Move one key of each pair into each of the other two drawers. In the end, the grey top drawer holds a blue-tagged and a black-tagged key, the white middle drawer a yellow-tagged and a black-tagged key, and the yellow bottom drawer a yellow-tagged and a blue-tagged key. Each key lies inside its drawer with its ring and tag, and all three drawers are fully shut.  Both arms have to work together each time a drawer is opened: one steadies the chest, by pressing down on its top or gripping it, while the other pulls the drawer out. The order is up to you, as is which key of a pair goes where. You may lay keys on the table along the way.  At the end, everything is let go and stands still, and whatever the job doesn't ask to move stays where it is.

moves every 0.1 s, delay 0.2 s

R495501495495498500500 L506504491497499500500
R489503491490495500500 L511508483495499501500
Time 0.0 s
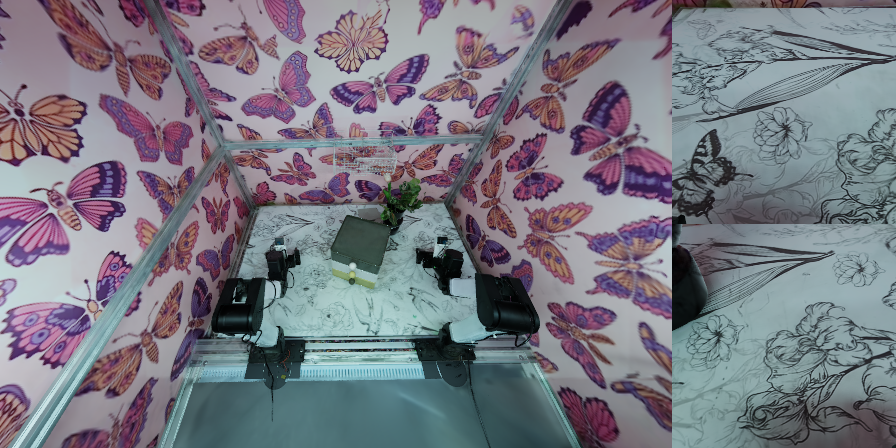C551 R600704375497544590599511498093 L436702377491540591600504508092

R480488489488492499500 L526508468493500502500
R473471491488489498500 L536506457492501502500
R466455491487486497500 L544503451493503503495
R465453488485485497500 L544505448493503503495
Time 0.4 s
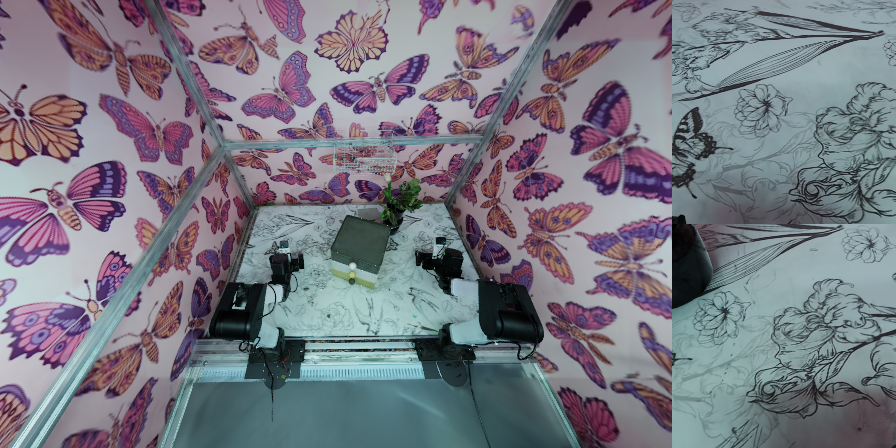C551 R597704373494552585599510500093 L443704372493544590600506505092

R462454482481484496495 L544508447493503504491
R461456478479484496495 L543509448494502503491
R462457476479484496491 L544506452497503501491
R465456476481485495491 L545504457500503498491
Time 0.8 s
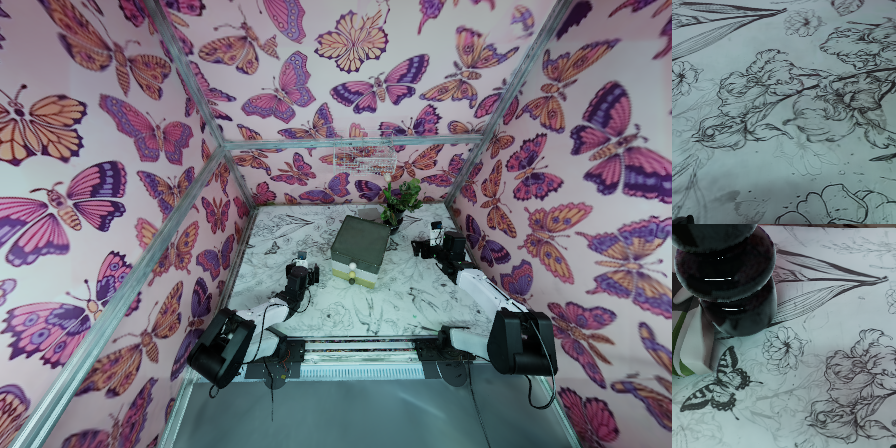C551 R586683374484557581599507514090 L464702356506546588599507490083

R466460476481487495491 L548503461502504496491
R465465478481487495491 L553501466503504494491
R462473481481488494491 L552500471504504494491
R460478484482489493491 L553494476505503491491
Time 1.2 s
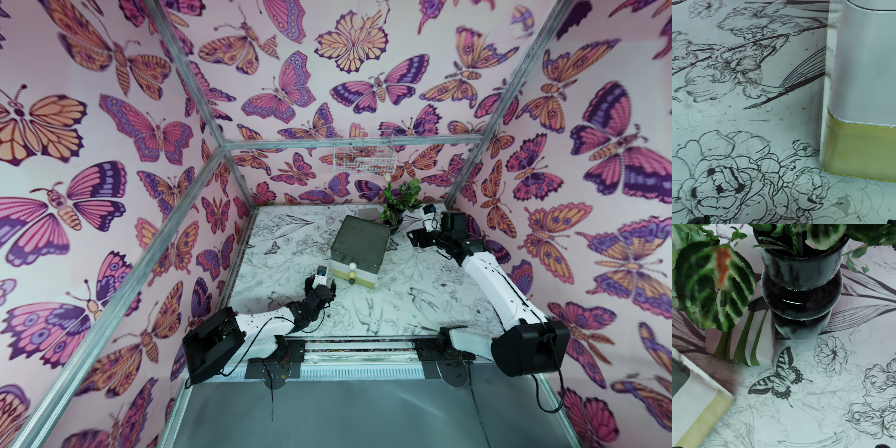C551 R574663371475566571596506529078 L485704340520548585596506474070

R453488487483489491491 L543490483505501491491
R448496491484490489491 L534490488505500491491
R444509494485491488491 L522491494504499493492
R443517496486492488491 L515493496503499496495
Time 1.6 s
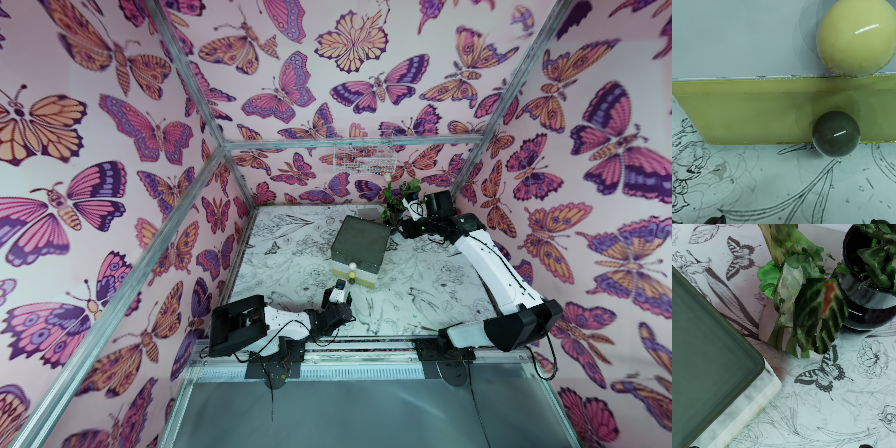C551 R558653370469576557590504542064 L502706329531547583593504463057

R455519497489494489491 L509494499502499497500
R466515498492496491491 L505494501502498498500
R479508499495498495491 L501496502502498499500
R484502500497498497491 L501496502501498499500
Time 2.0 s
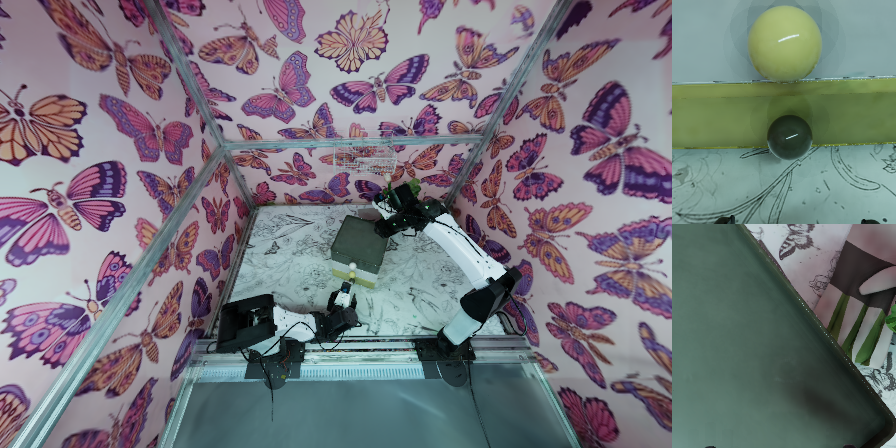C551 R537657371471585543584501554051 L507705327534545583592502461051

R491500499498499499491 L501496502502498499500
R495499498499500499491 L501496502502498499500
R498500497499500499491 L501496502502498499500
R498500497499500499494 L501496502
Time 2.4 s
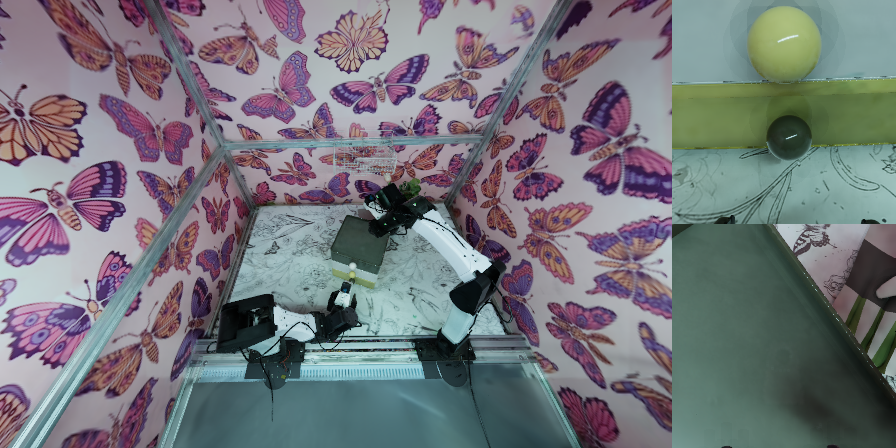C551 R532659371473587541583500556038 L507706327534545583592502461051

R498500498 L501496502
R498500498 L500498501
R498499498
hold
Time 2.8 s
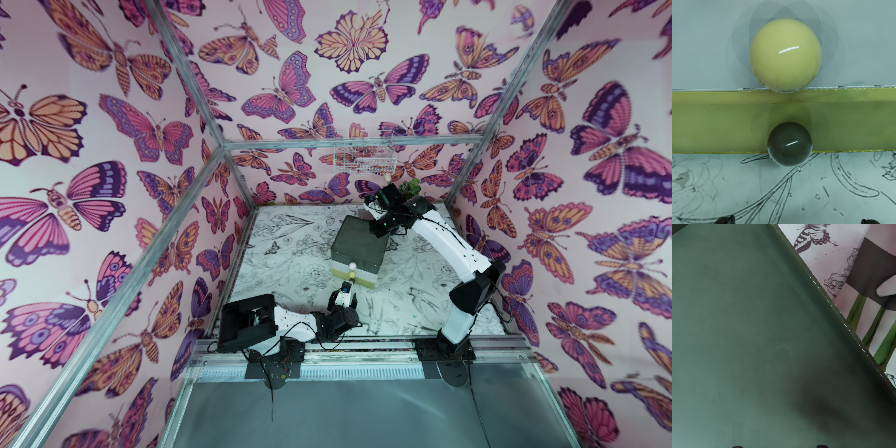C551 R532659371473587540583500556031 L507705328533543584593502463051

hold
hold
hold
hold
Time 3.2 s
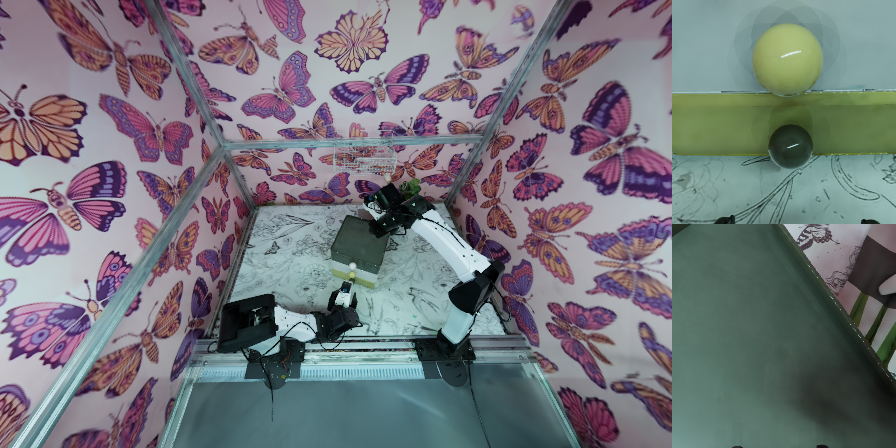C551 R532658370473588540583500556031 L507704328533543584593502463051

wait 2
R498494501502500501500 L500498498503499497500
R495487500503499502500 L500494497507499493500
R493495500502499502500 L500500495509501492500
R493505500 L498506495509502493500
R496517499 L502509508507502496500
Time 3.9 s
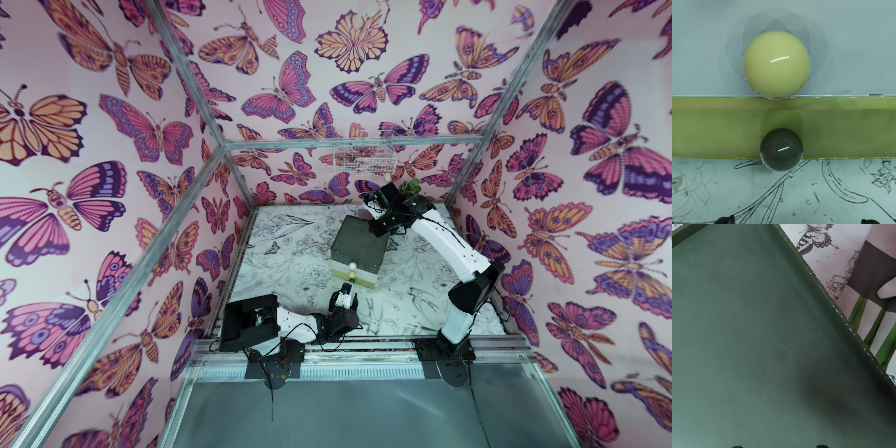C551 R531657371472587541583500556031 L508704327535539585593499463051

R497523499 L508507521506502497500
R499519499 L513503532505501497500
R499508500503499502500 L515503537503502499500
R499499501504499503500 L519497531503503498500
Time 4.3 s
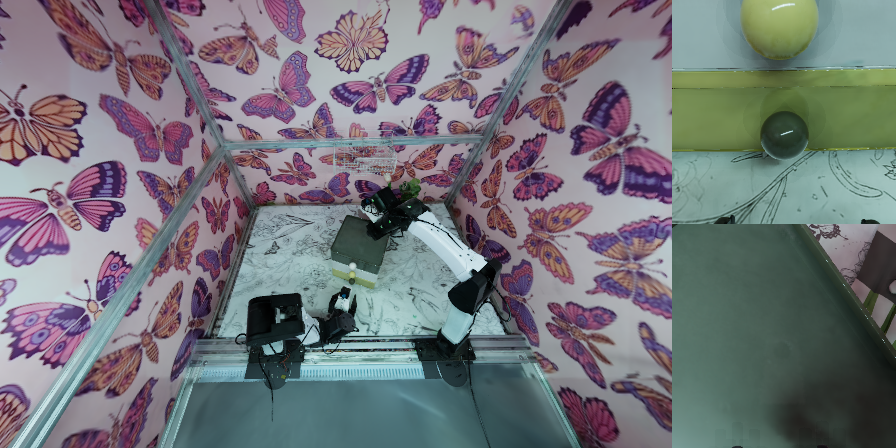C551 R530663370474589538582500557031 L507710329535534587593501463051

R500495500505499503500 L517496525502504498500
R501497499504499503500 L512499517501504500500
R501500498503499502500 L508501514500503501500
R502502497503499502500 L504502509
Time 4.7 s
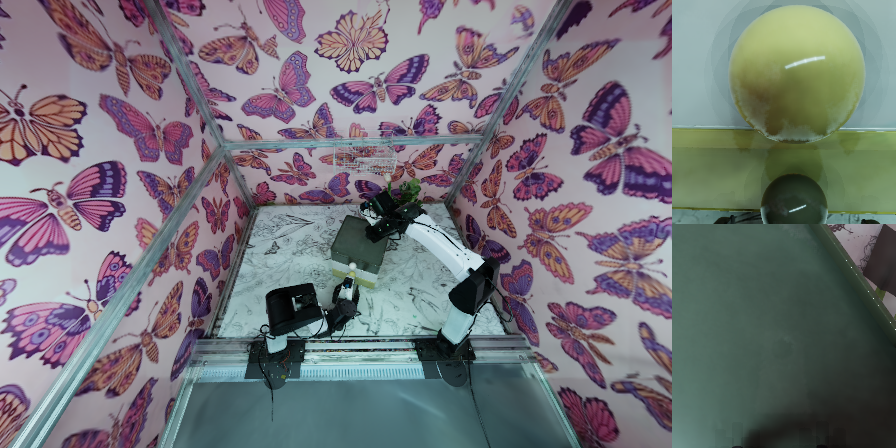C551 R530667371473588539583500557031 L511711339534532589593500464051

R503505496 L501502505500502502500
R505509492500499500500 L500503502
R507512490 L500502502
R507512490497499498500 L500502502
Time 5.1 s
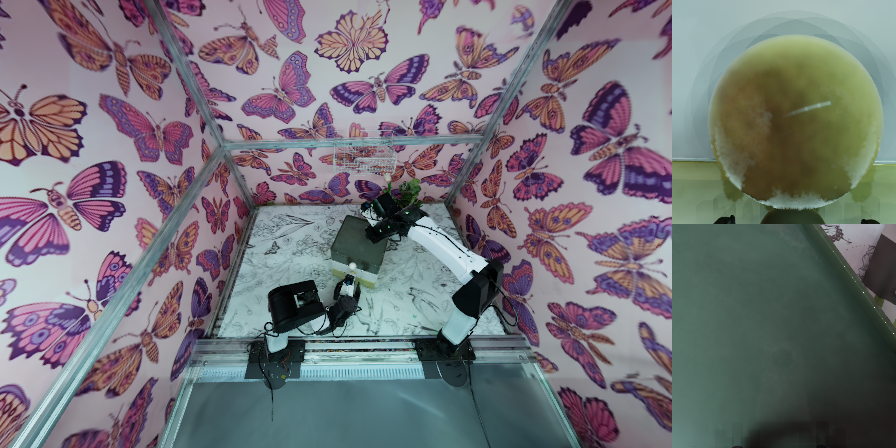C551 R529667371471586542583500556031 L512711341534532588593500464051

R507512490496499497500 L500501502
R507512490496499497500 L500502502
R507512490496499497500
R507512490496499497500
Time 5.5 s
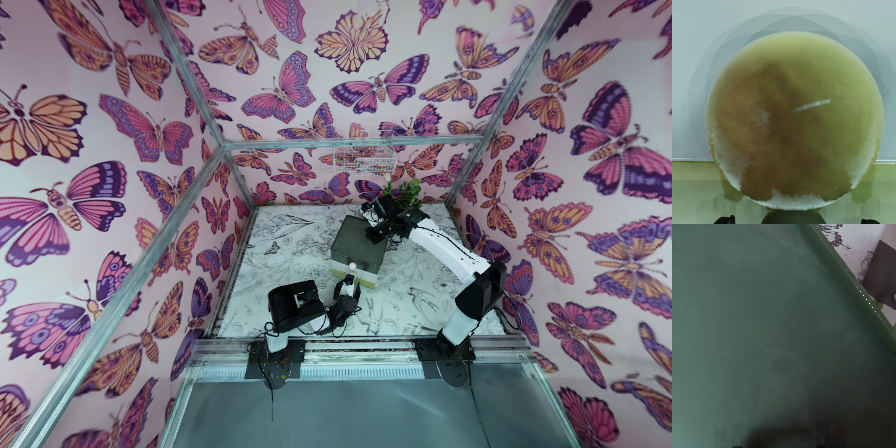C551 R529667371470585543583500556031 L512711342534532588593501464051

R507512490496499497500
R507512490495499497500
R506511492495499497500
R506511492495500496500
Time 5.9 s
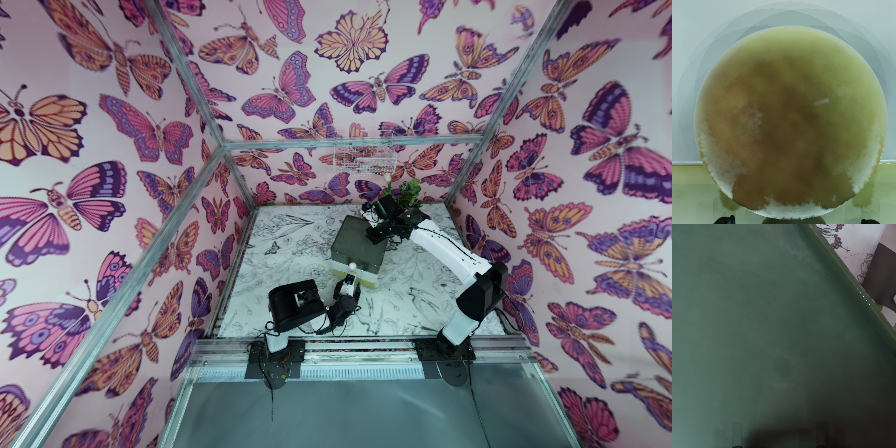C551 R529667371470585544583500556031 L512712342535532588593502462051

R506511493495500496500
R506510493495500496500
R506510493495500497500
R506510493496500497500
R505510493496500497500
R504510494496500497500
R503510496496500497500
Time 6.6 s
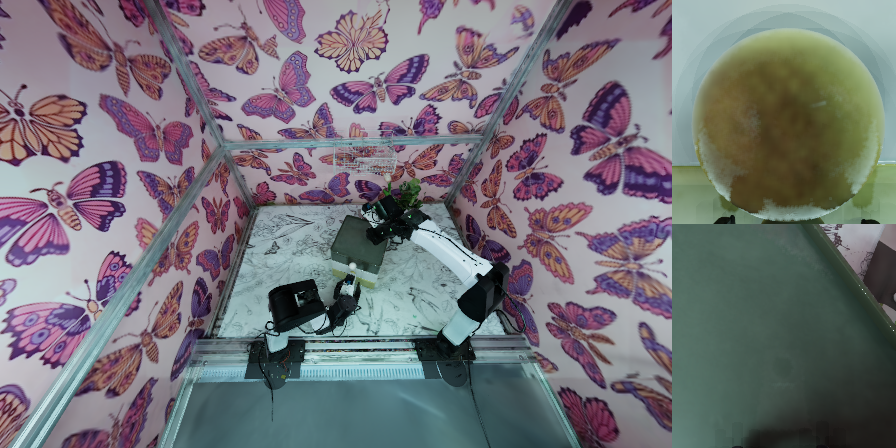C551 R530667370470585544583500556031 L512712342535532588593501462051

R503510496496500497500
R503510496496500497500
R503510496496500497500
R503510496496500497500
R503510496496500497500
R503510496496500497500
R503510496496500497500
R503510496496500497500
R503510496496500497500
R503509496496500497500 L499500500500500500495
R503509496495500497500 L499500500500500500495
R503508496496500497500 L499500500500500500491
R503508497496500497500 L499500499500500500491
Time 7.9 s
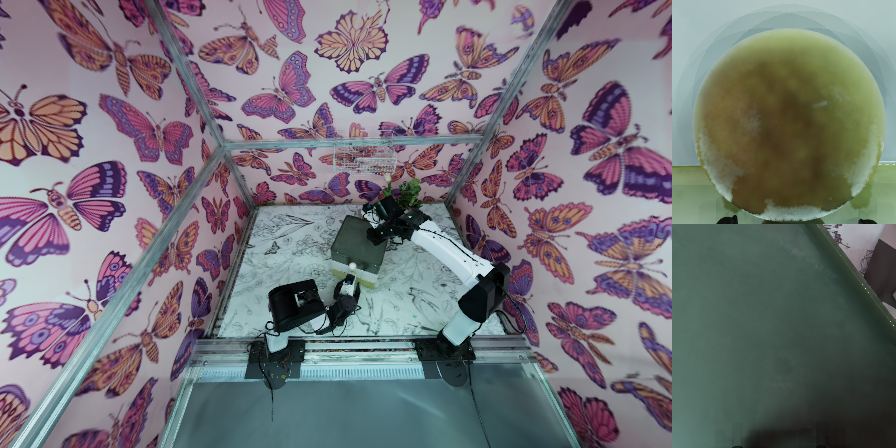C551 R530667370470585544583500556031 L512712342535532588593501462048

R502508498497500497500 L500500499500500500491
R502508499497500498500 L500500500500500500491
R501508499497500498500 L498500500500499500491
R501508499497500498500 L497501500499498500491
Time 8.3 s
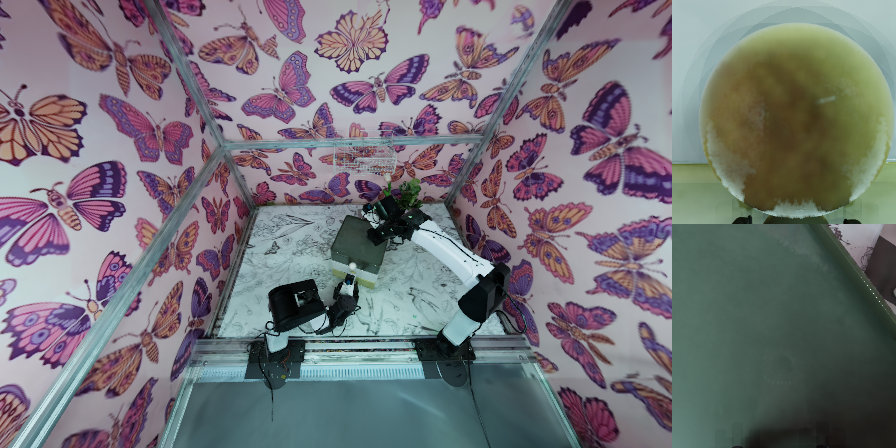C551 R530667369470585543583500556031 L512712342535532588593502462035

R501508499497500498500 L493504492498498502491
R501508499497500498500 L488508484497498505495
R501508499497500498500 L480510471493497507495
R501508499497500498500 L473511461489497510495
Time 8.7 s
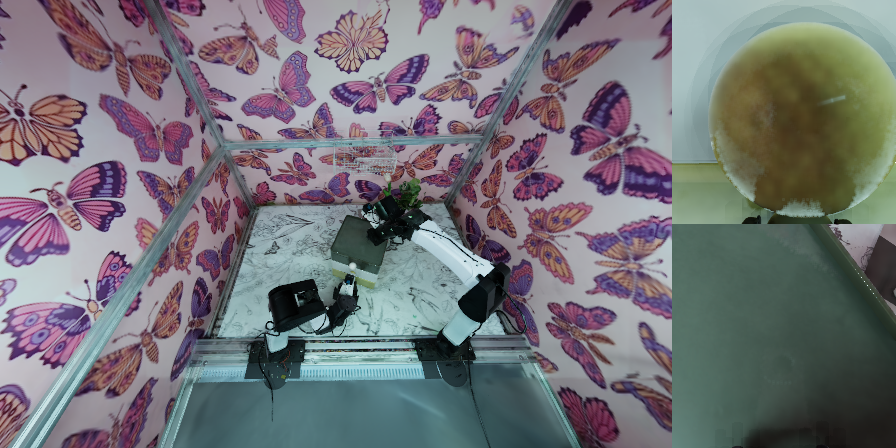C551 R530667369470585543583500556031 L512712342534532588593502463029

R501508499497500497500 L470511456486497512506
R501508499497500497500 L469510456485497513500
R501508499497500498500 L469510456485497512500
R501508499497500498500 L469509456485497512500
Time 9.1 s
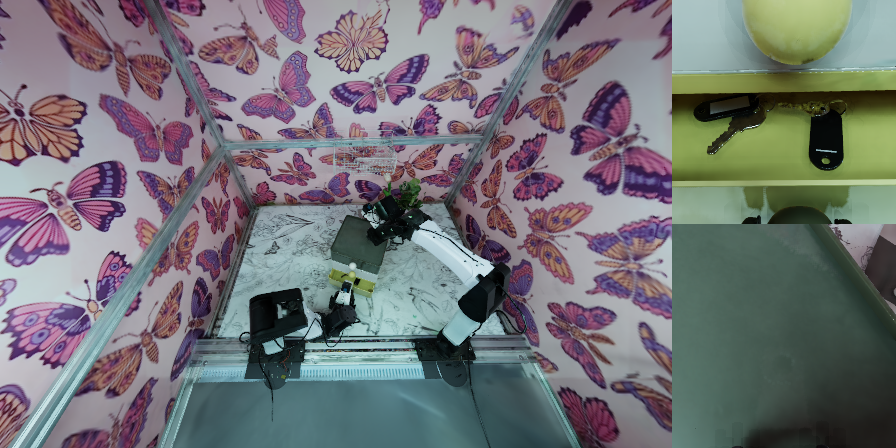C551 R530667369470585543583500556031 L507712330533541585593502463029

R501507499497500498500 L470507457485497511500
R501507500497500498500 L472506457485497510500
R501507500497500498500 L476504463487497508500
R501507499 L480503468488497507500
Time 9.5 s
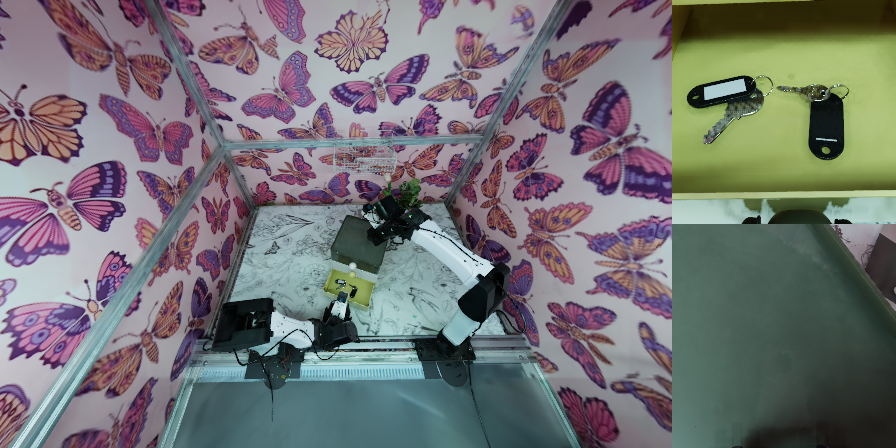C551 R531667369471586543583500557031 L502712317531554578592502462029

R500507499 L486500476491498504500
R500508499 L491498481493499502500
R501507499 L494498488495499502500
R501507500 L495498492496499502500
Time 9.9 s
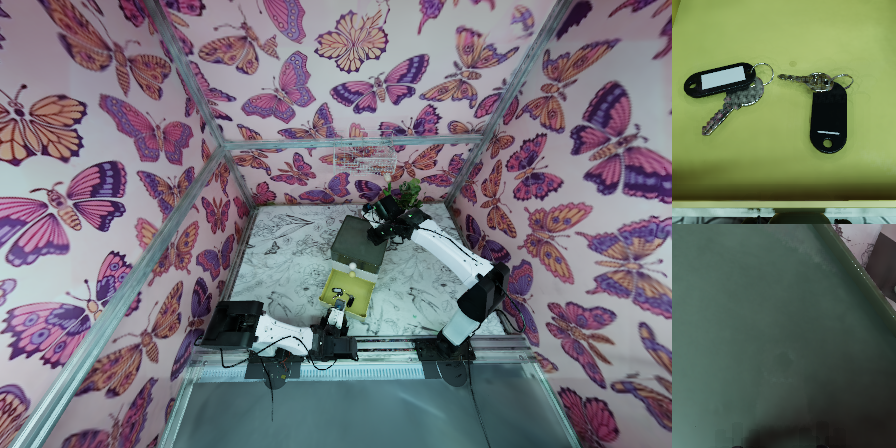C551 R531667369471586542582500557031 L498712308529562573593501462029

R501507500 L497498495497499501500
R501507499 L497498496
R500507499 L498497496
R500507499 L498497496
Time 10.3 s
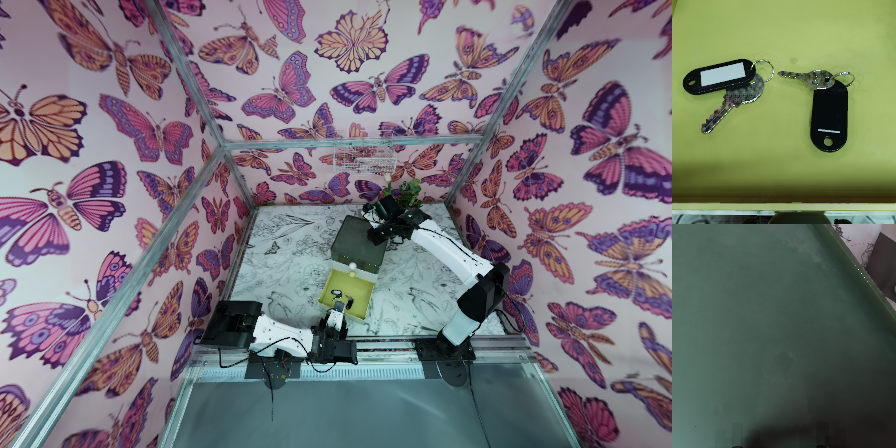C551 R531667369471586542582500557031 L498712306528563572593501463029

R501507500 L498498497
R501508500 L499498499
R501507500 L500498500
R500507499 L500498501
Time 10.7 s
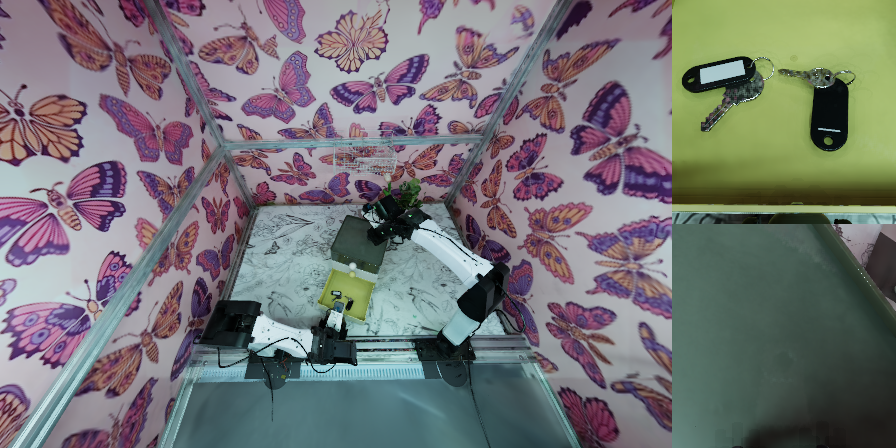C551 R531667369471586542582500557031 L497712305528565571593500463029

R501507499 L500498501
R501507499 L500498501
R501508500 L500498501
R501508499 L500498502
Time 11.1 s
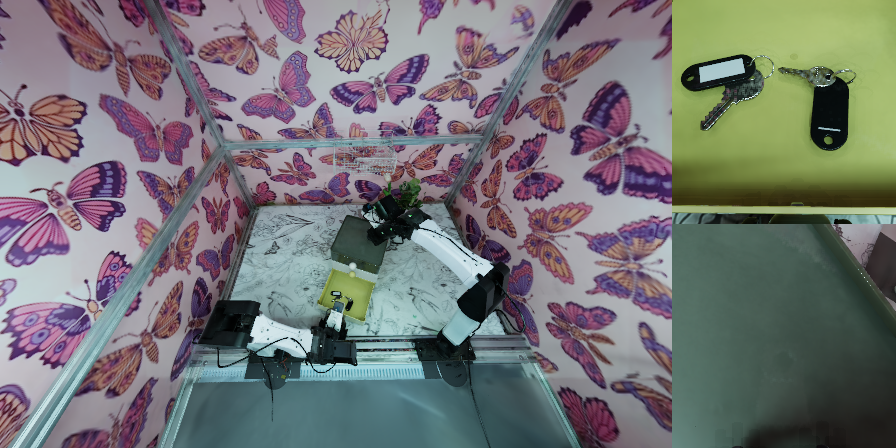C551 R531667369471586542582500557031 L497712305528566570593500463029

R501508499 L500498502
R501507499 L500498502
R501508499 L500498501
R501501500497500497500 L500498501
R501495499495500496500 L500498501
R499487502496500497500 L500498501
R496478506 L500498501
R492470512503500502500 L500498501
R487461519508500505500 L500498501
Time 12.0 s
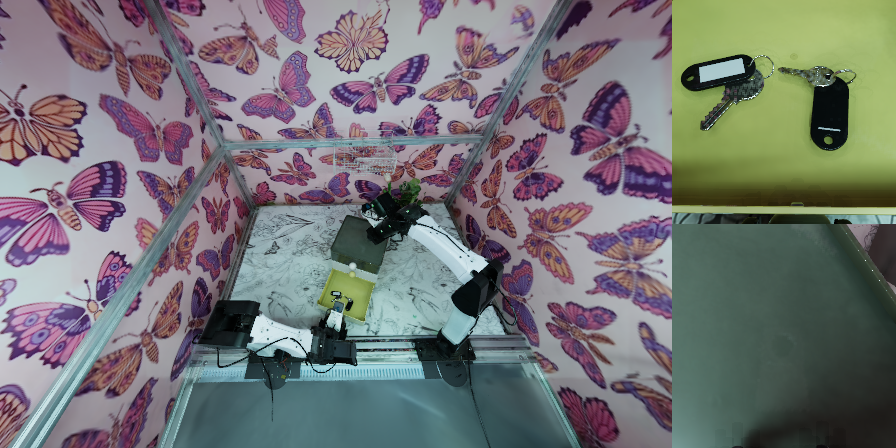C551 R531667368475590536582500557031 L497712305528566570593500463029

R485462520511500508500 L501498502
R484462521514500510500 L501499502
R485463521515500511500 L501499501
R483463524517500512500
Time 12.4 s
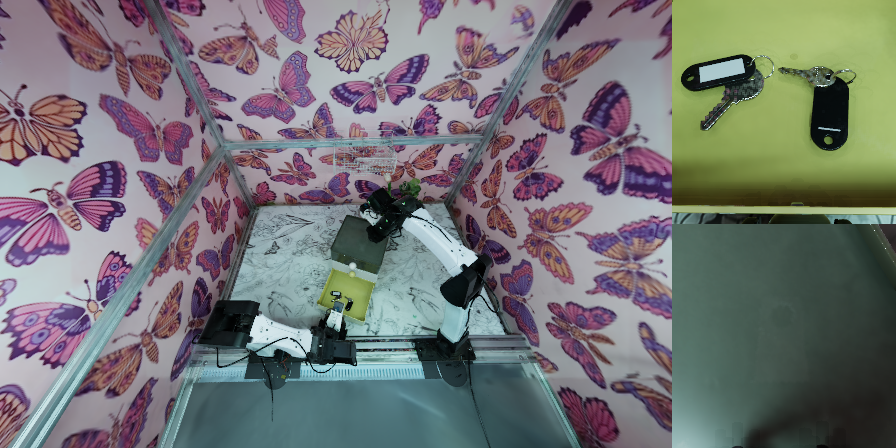C551 R533666367482595527582500557031 L497712305528566570593500463029

R481462526518500513500
R481462527518500513500
R482464526518501512500
R484470524516501511500
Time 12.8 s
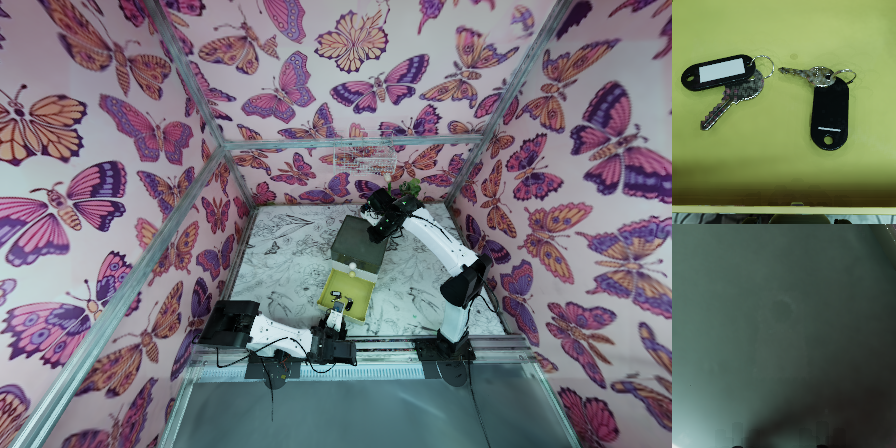C551 R533666366482595526582500557031 L497712305528566570593500463029

R487478519512500509500
R489481514510500507500
R491483511508500506500
R494486509507500505500
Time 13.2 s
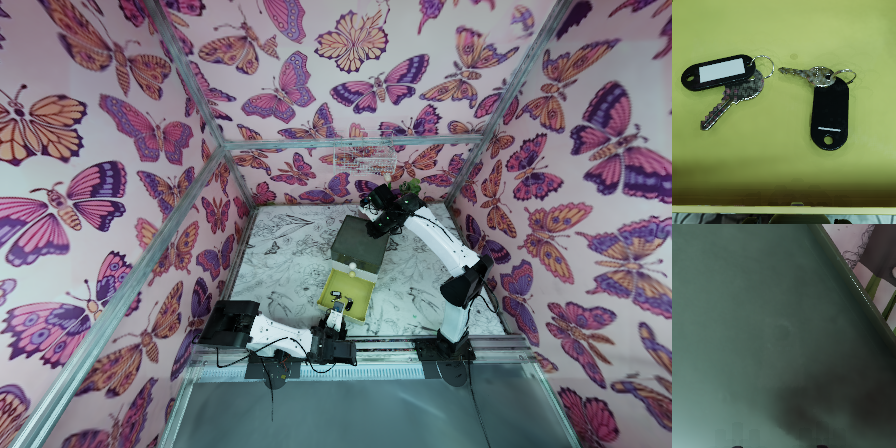C551 R530661370477591534582500557031 L497712305528566570593500463029

R496491506505500503500
R497497503
R499502501
R499505500
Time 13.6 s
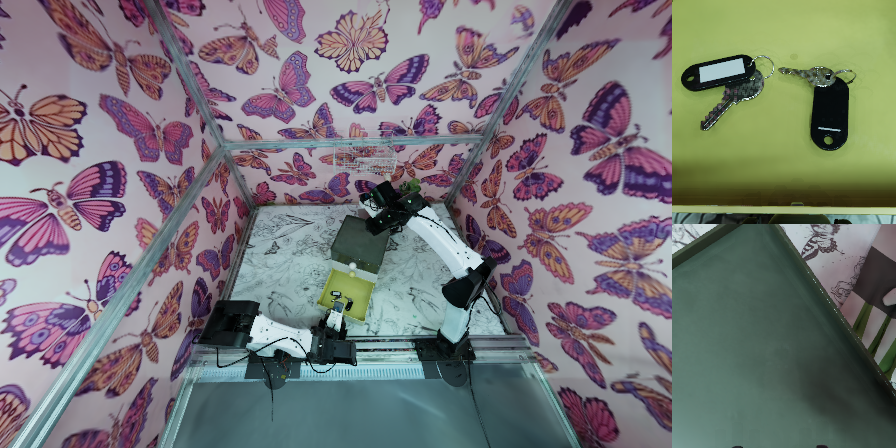C551 R529657372472587540582500557031 L497712305528566570593500463029

R500505499
R500505499
R500505499
R500505499
R500505499
R500505499
R500505499
R500505499 L500500500500500500518
R501505499 L500500500500500500518
